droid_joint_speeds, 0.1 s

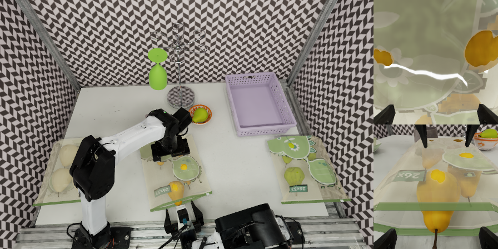R joints 104 116 47 -12 76 82, 88 25 35, 93 26 -25, 27 -96 -1, 89. L joints -42 113 90 -67 0 -54, 278 54 80, -1 -1 -100, 21 -98 0, 92. Camera -88 -14 861, 55 0 -83, -2 -100 -2

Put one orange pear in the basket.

[-0.16, -0.06, -0.21, 0.76, -0.04, -0.65, 0.04, -0.01, -0.01, -0.02, 0.01, 0.00, -0.01, 0.02]
